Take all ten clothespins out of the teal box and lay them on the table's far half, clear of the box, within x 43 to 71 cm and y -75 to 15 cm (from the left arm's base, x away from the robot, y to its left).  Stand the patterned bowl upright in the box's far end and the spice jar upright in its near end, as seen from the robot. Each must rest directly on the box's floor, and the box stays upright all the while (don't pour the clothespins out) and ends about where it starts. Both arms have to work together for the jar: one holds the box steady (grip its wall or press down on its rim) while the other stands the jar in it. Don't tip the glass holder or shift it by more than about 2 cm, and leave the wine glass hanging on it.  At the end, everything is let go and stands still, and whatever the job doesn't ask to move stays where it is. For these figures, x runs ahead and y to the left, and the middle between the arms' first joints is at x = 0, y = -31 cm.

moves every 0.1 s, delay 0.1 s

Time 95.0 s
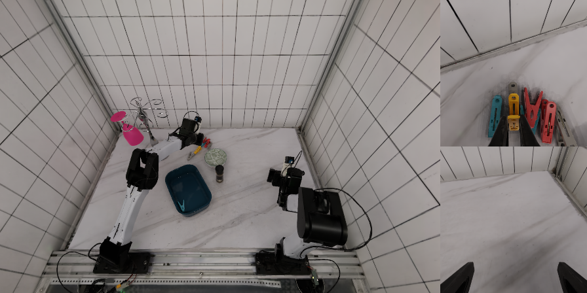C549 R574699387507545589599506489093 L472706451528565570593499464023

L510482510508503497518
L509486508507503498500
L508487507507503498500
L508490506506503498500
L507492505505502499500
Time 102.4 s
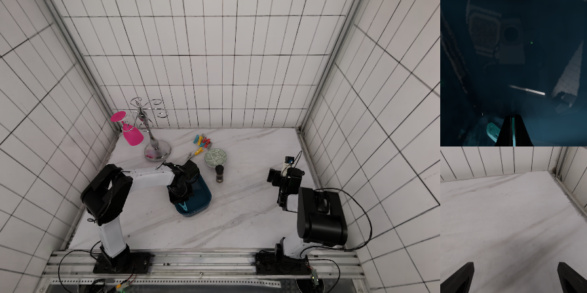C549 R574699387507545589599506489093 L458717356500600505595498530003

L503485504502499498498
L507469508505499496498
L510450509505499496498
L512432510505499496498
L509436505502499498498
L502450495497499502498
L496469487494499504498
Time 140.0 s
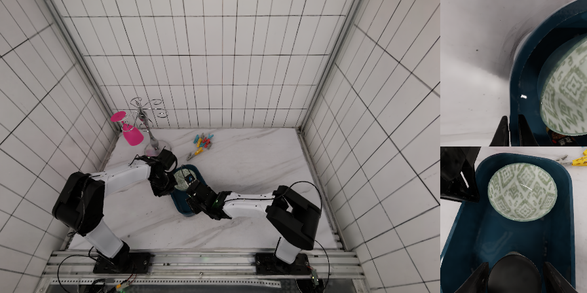C549 R476696352458573554577499563061 L444706361510599510587486548027

R521442474501500502500
R521444472
R521453473
R518468479
R515478484498501497500
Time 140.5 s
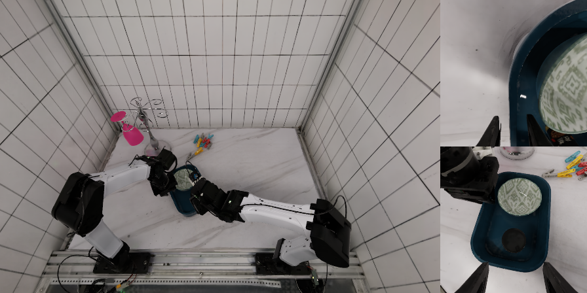C549 R481678343455571554577500564061 L444706361510599510587486548027

R510488490 L500488502504500499500
R506491494 L501475503508500496500
R503491495 L500462502513500494500
R500489496 L499455499515500493500
R499487497501500503500 L497467494511501495500
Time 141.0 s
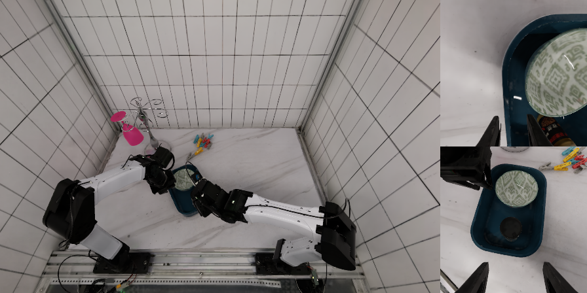C549 R484678342459574553578498563061 L444693362517596524585473545027

R498487497502500503500 L495482491507501497500
R498488498502500503500 L496497492
R498491499 L497504494
R499496500 L499503498
L500503499
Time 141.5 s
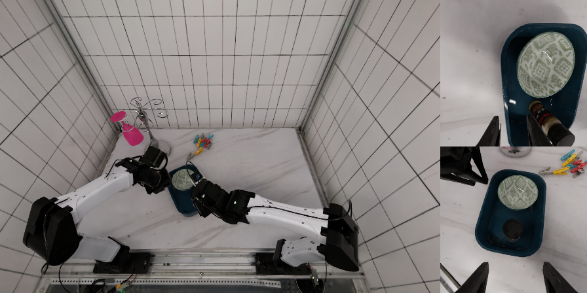C549 R483675341457572555578499563061 L443690360519594528585470543027

L500502499
L500502499
hold
hold
hold
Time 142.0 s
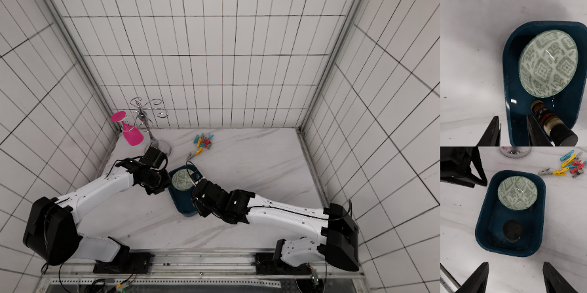C549 R483675341457572555578499563061 L443691360519594527585471543027

hold
hold
L501499502
hold
hold
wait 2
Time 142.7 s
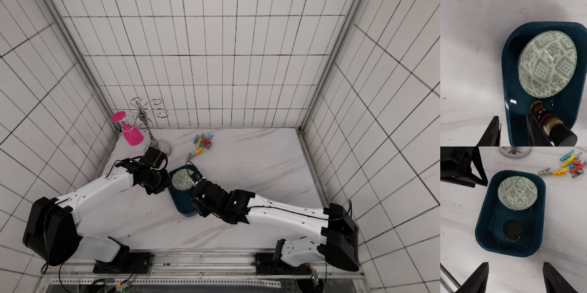C549 R483675341457572555578499563061 L443690360519594528585470543027

hold
hold
hold
hold
hold
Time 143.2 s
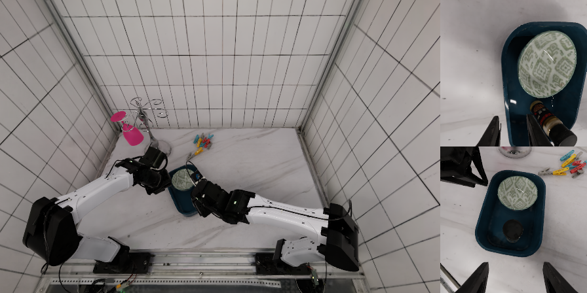C549 R483675341457572555578499563061 L443690360519594528585470543027

hold
hold
hold
hold
hold
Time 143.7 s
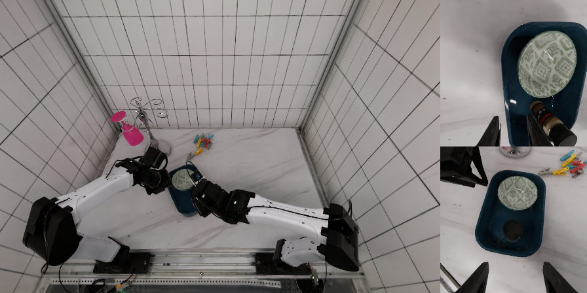C549 R483675341457572555578499563061 L443690360519594528585470543027

done
